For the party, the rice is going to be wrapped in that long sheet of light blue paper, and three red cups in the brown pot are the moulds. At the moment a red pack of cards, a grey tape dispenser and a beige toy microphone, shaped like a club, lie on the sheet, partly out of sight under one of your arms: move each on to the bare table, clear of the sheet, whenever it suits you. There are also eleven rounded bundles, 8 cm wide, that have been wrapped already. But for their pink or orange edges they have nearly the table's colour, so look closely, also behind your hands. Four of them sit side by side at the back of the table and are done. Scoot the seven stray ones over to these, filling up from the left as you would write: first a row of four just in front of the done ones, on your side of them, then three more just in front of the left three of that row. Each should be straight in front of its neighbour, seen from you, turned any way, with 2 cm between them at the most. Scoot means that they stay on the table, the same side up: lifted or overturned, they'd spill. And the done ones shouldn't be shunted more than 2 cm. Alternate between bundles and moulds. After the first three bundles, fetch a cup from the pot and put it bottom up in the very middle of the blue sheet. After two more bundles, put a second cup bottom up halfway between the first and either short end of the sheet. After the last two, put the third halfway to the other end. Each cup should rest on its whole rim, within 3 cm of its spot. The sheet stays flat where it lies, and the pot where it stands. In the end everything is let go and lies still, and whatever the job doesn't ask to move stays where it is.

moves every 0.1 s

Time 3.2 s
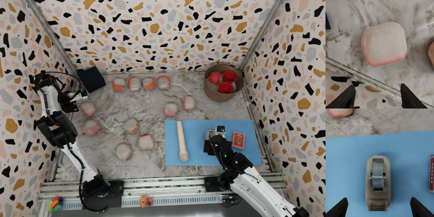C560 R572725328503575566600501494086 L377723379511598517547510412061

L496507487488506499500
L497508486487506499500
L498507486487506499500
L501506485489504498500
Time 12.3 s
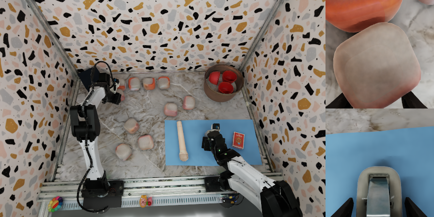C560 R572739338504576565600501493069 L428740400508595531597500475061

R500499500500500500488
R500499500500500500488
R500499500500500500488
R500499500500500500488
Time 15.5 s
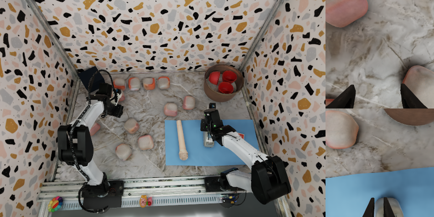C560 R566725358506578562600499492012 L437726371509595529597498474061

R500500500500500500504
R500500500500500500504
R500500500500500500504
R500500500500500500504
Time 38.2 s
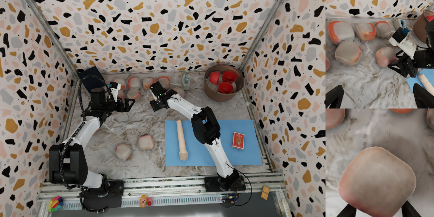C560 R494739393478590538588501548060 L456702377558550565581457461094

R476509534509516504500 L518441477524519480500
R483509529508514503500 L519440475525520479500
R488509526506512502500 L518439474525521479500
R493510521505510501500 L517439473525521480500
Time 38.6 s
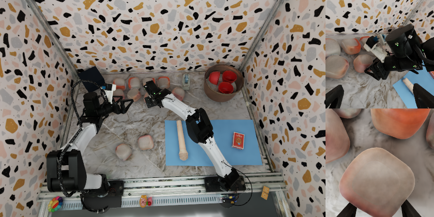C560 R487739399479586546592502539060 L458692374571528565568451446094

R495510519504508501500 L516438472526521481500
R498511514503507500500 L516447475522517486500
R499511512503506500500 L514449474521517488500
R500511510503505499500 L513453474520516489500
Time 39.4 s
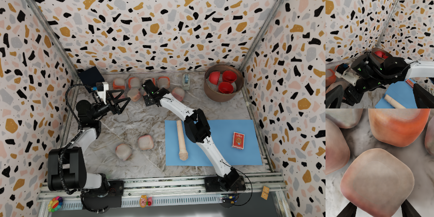C560 R486739402480585548593502536060 L460674368583492555546455423094

R501511509502504500500 L508481481510510496500
R501511508502503500500 L508484481509509496500
R501510507502503500500 L507484482509509497500
R501507504 L507484482509508497500
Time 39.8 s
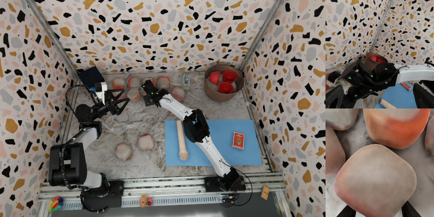C560 R486741403481585550594501533060 L461671366585484550540458419094

R500503503 L506486483508508498500
L506489485506507499500
L506493487505506500500
L506496488504505501500
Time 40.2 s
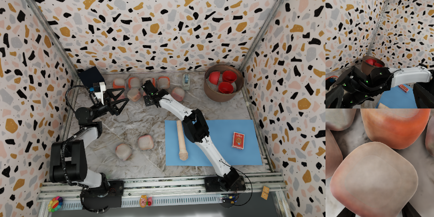C560 R486742404482584550595501533060 L461668364586479547537460416094

L506498490503504502500
L506499490502504502500
L505499492501504502500
L504498493502503502500
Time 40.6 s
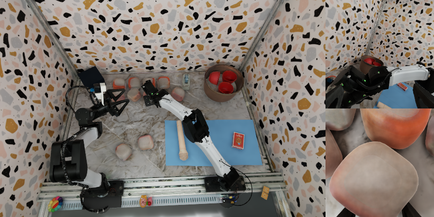C560 R486742404482584550595501533060 L462668363587480545535461415094

R500498500 L503497495
L502496497
R500498500 L501496498
L500497499
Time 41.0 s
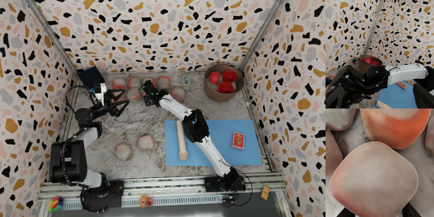C560 R486742404482584550595501533060 L462668362588480543534462414094

hold
hold
hold
hold
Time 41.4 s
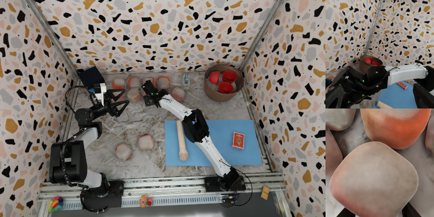C560 R486742404482584550595501533060 L462668362588480543534463414094

R503489493
R505479485
R516466479499501499500
R523445478501503501500
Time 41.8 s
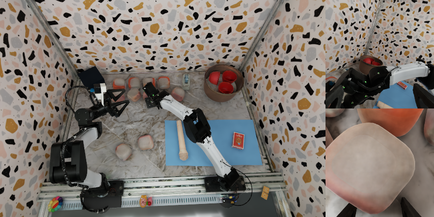C560 R489742400484586548595499532060 L462668362588480543535464413094

R531440485501505501500
R538444493501506501500
R541456499500507500500
R550471500498509498500
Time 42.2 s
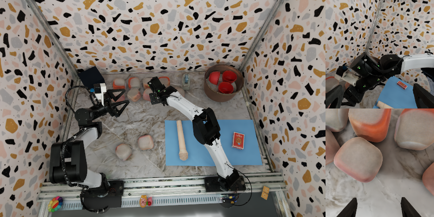C560 R498727399485585551596501527060 L462668362588480543535463414094

R552477498496509497500
R550475497496508498500
R534475495498505499500
R533472495499505499500
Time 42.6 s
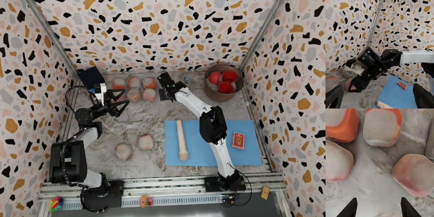C560 R511724401492587549598499519060 L462668362588480544535463414094

R536472494498505499500
R543472494497507498500
R535476494497505499500
R537475494498506499500
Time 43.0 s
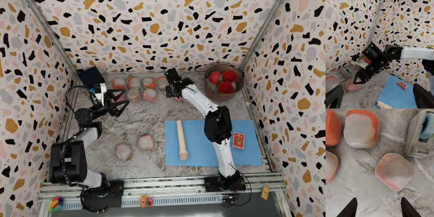C560 R521720403496588548599498512060 L462668362588480544535463414094

R537473494498505499500
R542469494498506499500
R533472494498504499500
R534470495498504499500
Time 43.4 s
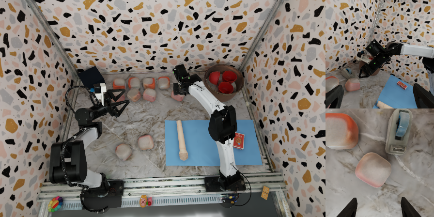C560 R533717404501589545600497505060 L462668362588480544535463414094

R534468496499504499500
R539465496499505499500
R530470494499503499500
R533468494499504499500
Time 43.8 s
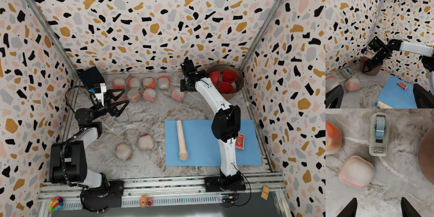C560 R543713406505590544600495499060 L462668362588480544535463414094

R535467494499504499500
R540464495499505499500
R531470494499503499500
R534476493498504498500
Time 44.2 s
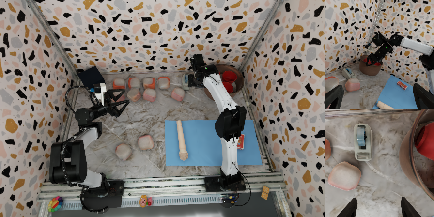C560 R553705408508589544600495492060 L462668362588480544535463414094

R536482491496504498500
R541481493496505498500
R546486495495506498500
R549495496494507497500
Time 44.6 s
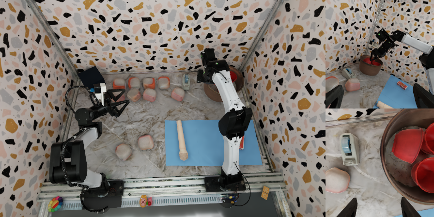C560 R566698410512589545599495484060 L462668362588480544535463414094

R544507494491506497500
R530513492491503497500
R523513492491502498500
R520511492492501498500
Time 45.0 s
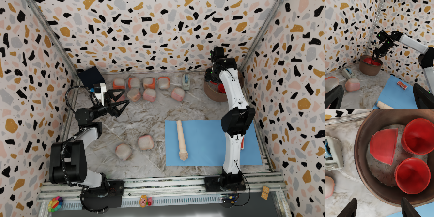C560 R576699411516590540597492479060 L462668362588480544535463414094

R520509494493502498500
R519510494493502498500
R517509494493502498500
R514508493493501499500
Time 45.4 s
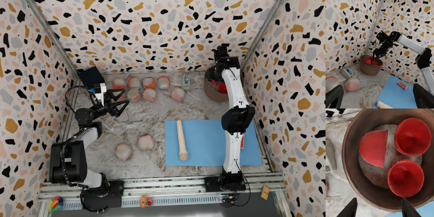C560 R581701412518591537597491476060 L462668362588480544535463414094

R512508492493500499500
R511508491493500499500
R511508492494500499500
R510508493494501499500
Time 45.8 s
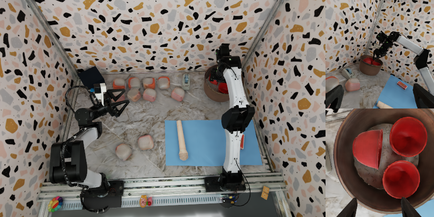C560 R584701412519592535596490475060 L462668362588480544535463414094

R508507493495500499500
R505506493495500499500
R504506491495499499500
R503506491495499499500
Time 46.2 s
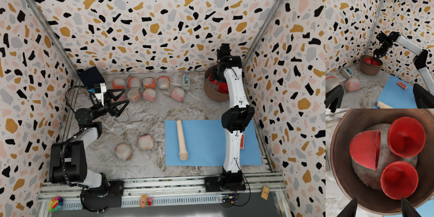C560 R585702412519592535596490474060 L462668362588480544535463414094

R503506492495499500500
R503504492496500500500
R502504493496500500500
R501503495497500500500
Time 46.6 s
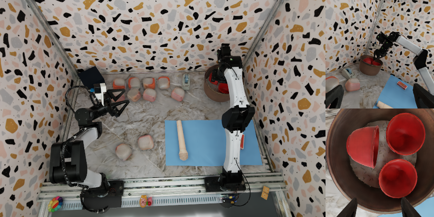C560 R586702410520593532596489475060 L462668362588480544535463414094

R500502496
hold
hold
hold
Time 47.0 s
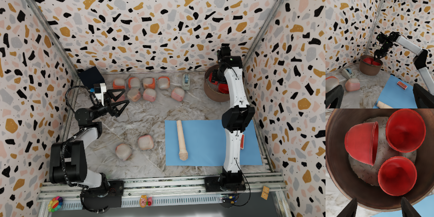C560 R586703410520593531596488475060 L462668362588480544535463414094

hold
R502507505499500500492
R505514508498500500492
R507520509499501500484
R508524507500501500484
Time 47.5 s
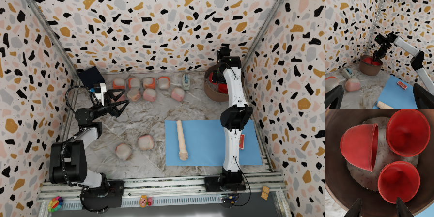C560 R587709411520594528596487475043 L462668362588480544535463414094

R506523506499501500484
R504508510503500500487
R501491513507500501492
R501498510505500501500
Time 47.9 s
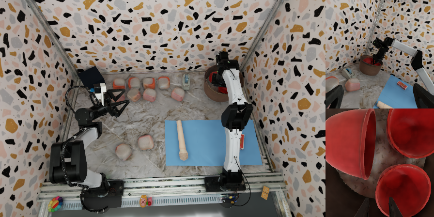C560 R589715412520595525596486475027 L462668362588480544535463414094

R501505508503500501500
R501510507
R500510504
R500509504
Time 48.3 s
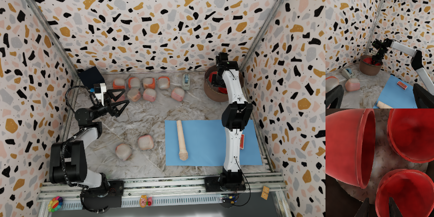C560 R589719413521595525596486475027 L462668362588480544535463414094

R499505504
R499503505503499501500
R499501504503499501500
R500498504504499501500
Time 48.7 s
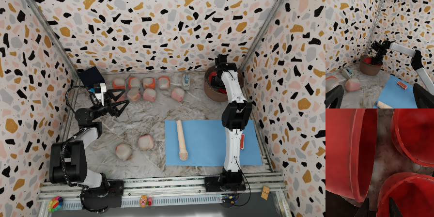C560 R590723413521595524596486475027 L462668362588480544535463414094

R500496504504500501500
R499492504504500501500
R498489502504500501500
R497488502504500501500
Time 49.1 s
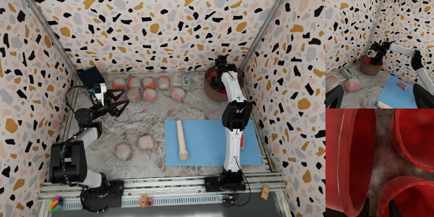C560 R590725414521595525596486475027 L462668362588480544535463414094

R497488502503500501500
R497487500503499501500
R497487500503499501500
R497488500503500501500
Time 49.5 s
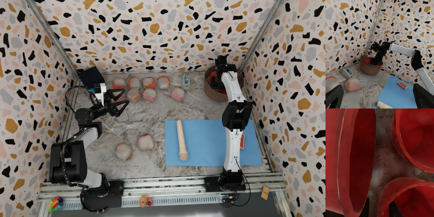C560 R590724414521595525596486475027 L462668362588480544535463414094

R497488500
R498489501
R499492501
R499497501
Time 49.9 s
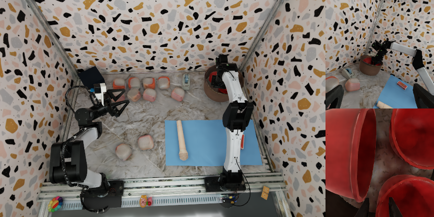C560 R590721414520594527596487475027 L462668362588480544535463414094

hold
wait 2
R501501500500500500494
R500501500500500500494
R500501500500500500488
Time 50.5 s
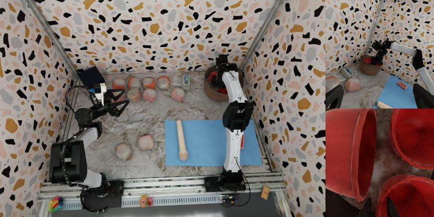C560 R590721414520594527596487475020 L462668362588480544535463414094

R500501500500500500488
R500501500500500500490
R500500500500500500493
R500501500500500500495
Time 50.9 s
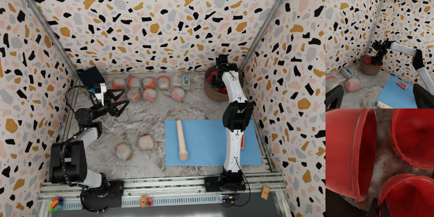C560 R590721414520594528596487475006 L462668362588480544535463414094

R501501500500500500495
R500501500500500500495
R500501500500500500495
R500487501502500500504 L511500504502500499500
R500475501504500499500 L523500508504500498500
R500460502507500499500 L534500512506500498500
